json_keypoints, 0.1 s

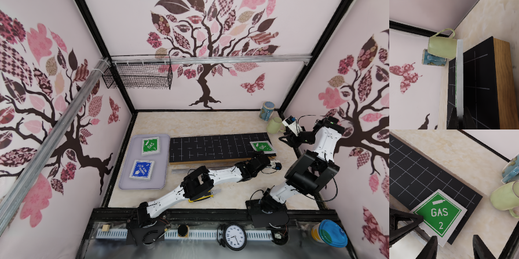R 283 -442 210, 59 37 -71, 56 -82 4, 43. L 262 -354 89, 70 -64 -33, -41 1 -91, 5. Camera -148 54 902, 61 -4 -79, -10 -99 -3
{"right": {"points": [211.7, -485.8, 295.9, 265.2, -415.4, 208.8, 301.0, -467.6, 211.6]}, "left": {"points": [178.0, -278.1, 128.5, 256.6, -354.3, 77.8, 267.1, -354.7, 101.0]}}

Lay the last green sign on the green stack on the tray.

{"right": {"points": [211.8, -485.9, 295.9, 265.2, -415.3, 208.8, 301.3, -468.1, 211.6]}, "left": {"points": [177.5, -275.3, 138.9, 256.8, -351.4, 89.8, 265.3, -351.7, 107.9]}}
